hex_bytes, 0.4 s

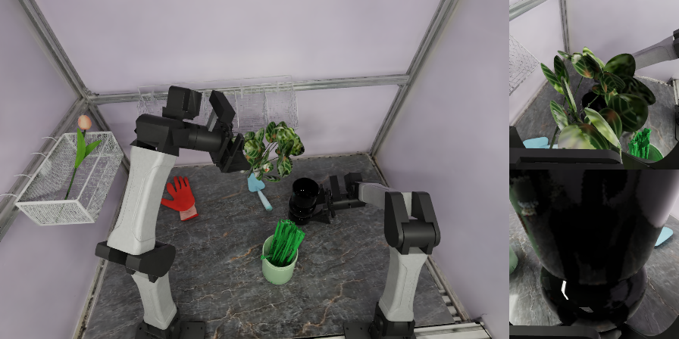R 203 825 493, -94 35 7, 7 1 100, 61. L -42 461 434, 82 49 29, 37 -7 -93, 56. Camera 858, -1 75 66, 100 2 0

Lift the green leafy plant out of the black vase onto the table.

80A7FF7F880080080004B60183575892F644841C75
